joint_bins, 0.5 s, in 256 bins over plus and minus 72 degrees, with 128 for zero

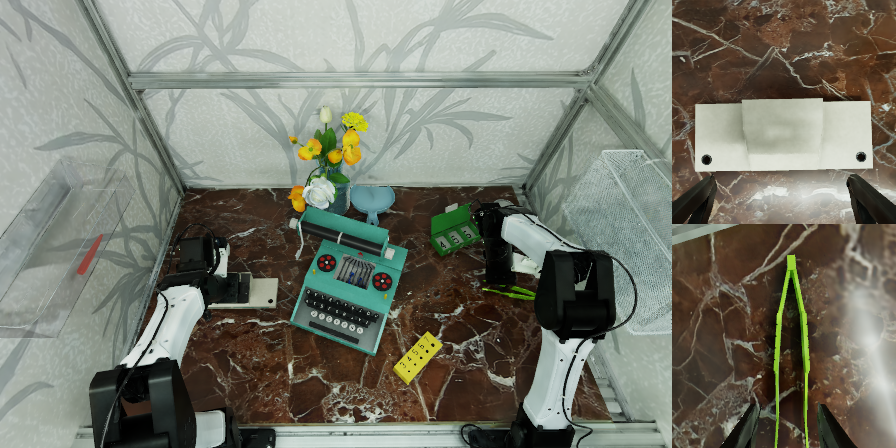R joints 1 122 92 -66 23 108, 373 -363 38, -11 -39 -92, -96 27 0, 44. L joints 10 80 51 -33 3 8, 325 345 94, 47 0 -88, 1 -100 0, 95. Camera -79 74 873, 61 0 -79, 0 -100 0

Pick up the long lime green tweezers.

128 129 125 132 128 128 118 128 128 128 128 128 128 255
